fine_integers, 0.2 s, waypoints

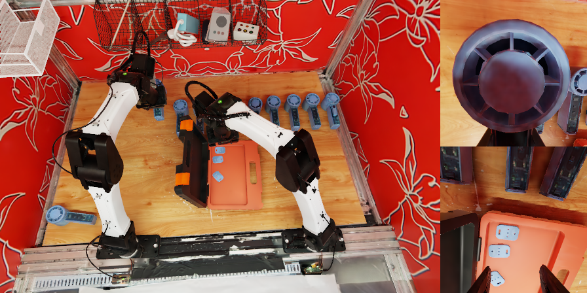R 334 -15 98, 14 -3 -99, 15 -99 5, 50. L 479 220 144, 41 -6 -91, 8 -99 10, 30. Camera -103 5 888, 47 -1 -88, -3 -100 0
33415,-1529,9824,30857,2401,2063,5040,47891,21956,14428,29878,1549,6403,2951

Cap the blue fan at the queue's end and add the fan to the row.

34050,-347,6624,31450,-48,391,4916,48356,24144,9828,30972,912,5540,0
